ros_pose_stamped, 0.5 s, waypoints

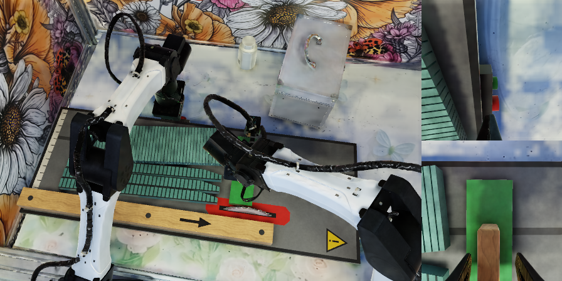R 300 -27 86, 43 -6 -90, -12 -99 1, 47. L 453 168 73, 8 -2 -100, 99 -12 8, 0. Camera -37 37 896, 45 3 -89, 3 -100 -2
right_pose: {position: {x: 0.2995, y: -0.0273, z: 0.0861}, orientation: {x: 0.974, y: -0.057, z: 0.221, w: 0.017}}
right_gripper: {position: 0.0470}
left_pose: {position: {x: 0.4526, y: 0.1679, z: 0.0732}, orientation: {x: 0.748, y: 0.663, z: 0.023, w: 0.034}}
left_gripper: {position: 0.0000}

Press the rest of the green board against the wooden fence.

right_pose: {position: {x: 0.2842, y: -0.0422, z: 0.1476}, orientation: {x: 0.978, y: 0.030, z: 0.205, w: -0.011}}
right_gripper: {position: 0.0374}
left_pose: {position: {x: 0.4133, y: 0.1741, z: 0.0573}, orientation: {x: 0.749, y: 0.662, z: -0.030, w: -0.027}}
